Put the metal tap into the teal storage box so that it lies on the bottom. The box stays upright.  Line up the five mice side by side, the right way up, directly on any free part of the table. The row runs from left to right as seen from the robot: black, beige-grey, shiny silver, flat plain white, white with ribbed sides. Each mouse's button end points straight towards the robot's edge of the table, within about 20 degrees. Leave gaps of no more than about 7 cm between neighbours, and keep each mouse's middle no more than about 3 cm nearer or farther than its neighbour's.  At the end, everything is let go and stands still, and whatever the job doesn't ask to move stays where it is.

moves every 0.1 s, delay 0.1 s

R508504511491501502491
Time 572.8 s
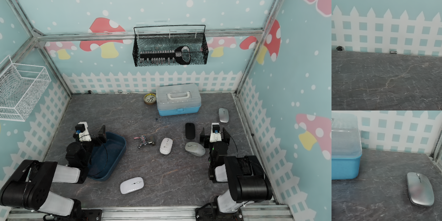C552 R557692373513513598598487488093 L406687374504506600600492497093

R516508521482503504491
R528511540467505508494
R536519550454506512500
R541536553439505515500
R541558547427505519500
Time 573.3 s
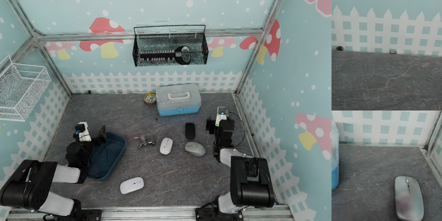C552 R568687391519533592598488484084 L406687374504506600600492497093

R540570539422504521500
R540565535421504522500
R533551522430503520500
R526543508438503518500
R513537486450501515500
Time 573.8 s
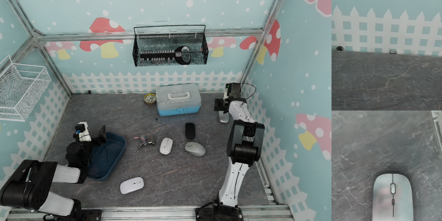C552 R585699420514584552598494484084 L406687374504506600600492497093

R502533468461500512500
R494528456469499510500
R489518456477499507500
R492506474488499505500
R494503485493499503500
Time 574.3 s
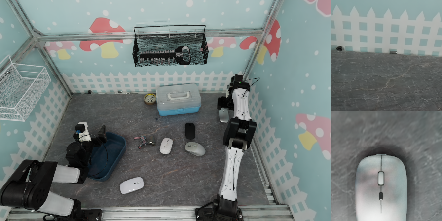C552 R586706414507597524599497484084 L406687374504506600600492497093

R496502490495499503500
R497501493497499502500
R499501498
R500503499
R501503500
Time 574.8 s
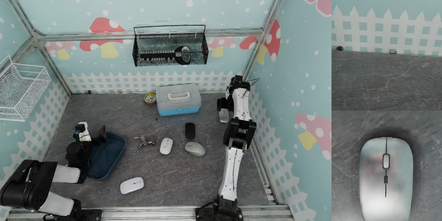C552 R585706412504598521599499485084 L406687374504506600600492497093

R501503500
R501503500
R501503500
R501502501
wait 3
R500512506
R499524510501501500500
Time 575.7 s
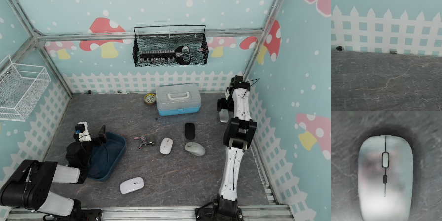C552 R585707412504598521599499485084 L406687374504506600600492497093

R499534512
R499539512
R500531511
R500523510
R500510509
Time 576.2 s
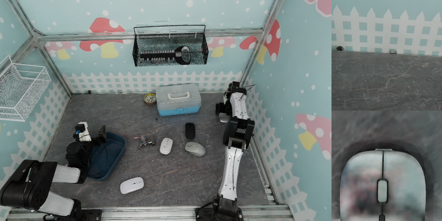C552 R586721414504598519599499485084 L406687374504506600600492497093

R500503507
R499501504
R498500503
R498500503
R499500503
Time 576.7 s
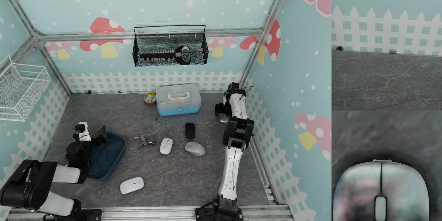C552 R586721415504598520599499485084 L406687374504506600600492497093

R499500501
hold
hold
hold
hold
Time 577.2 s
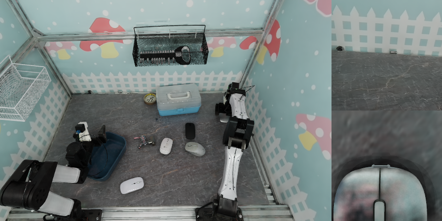C552 R586721416504598522599499484084 L406687374504506600600492497093

hold
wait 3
R499500499499500500460
R499500499499500500460
R499500499499500500460
R500500500499500500460
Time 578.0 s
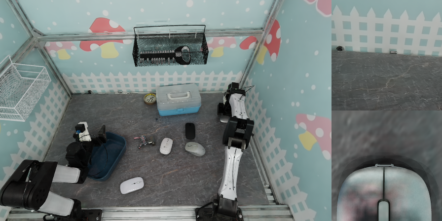C552 R586721416505598521599499484055 L406687374504506600600492497093

R500500500500500500460
R500500501500500499460
hold
hold
hold
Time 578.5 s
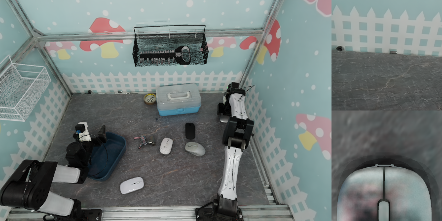C552 R586721416505598521599499484055 L406687374504506600600492497093

hold
R500482499502500499505
R500464499505500499500
R484454481506484499500
R468444463508468500500
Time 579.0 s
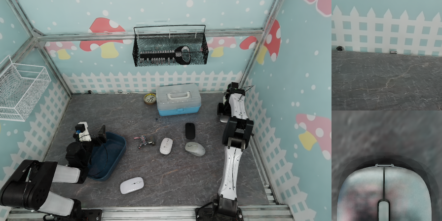C552 R585721414505598519599498485055 L406687374504506600600492497093

R454444449509452500500
R449447454513443501500
R447461457514438502500
R445473452511435502500
R444479447509434502500
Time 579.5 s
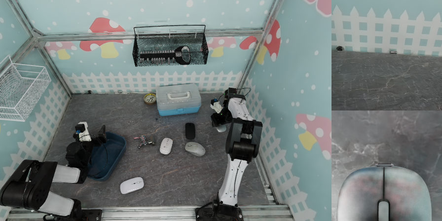C552 R565710386488598515589503546055 L406687374504506600600492497093

R443478444509433503500
R442476442509433503500
R443477439508434504500
R443480434506434504500
R444482431504435504500
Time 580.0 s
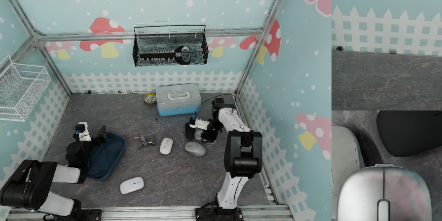C552 R542706362477597504527502596055 L406687374504506600600492497093

R445484429503436503500
R446484427502437503500
R448485426501438503500
R451486426500439502500
R454488426500440501500
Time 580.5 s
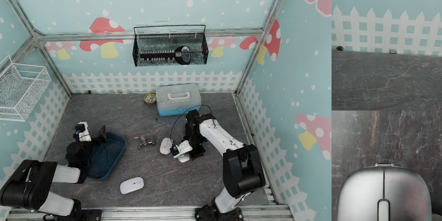C552 R518702335480597486446501584055 L406687374504506600600492497093

R456489426500440501500
R460500428500443500500
R463510432500446500500
R476529452500461500500
R486543472500474501500
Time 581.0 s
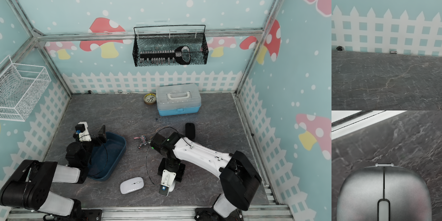C552 R501704308494597477404501528055 L406687374504506600600492497093

R495543492500488501500
R496533501501494503500
R494522504502497505500
R496518503502498504500
R498511502501498503500
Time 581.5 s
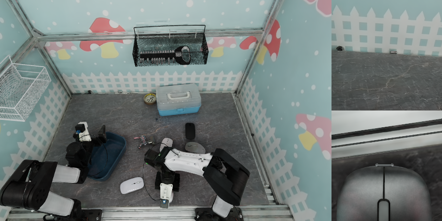C552 R499719304499597475401502514055 L406687374504506600600492497093

R499505501
hold
R502499499
R503499498
R504498498
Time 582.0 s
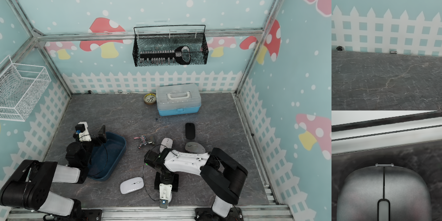C552 R498721305497597477401500513055 L406687374504506600600492497093

R504498498
R503498498
R503498498
R502497498
R501497499
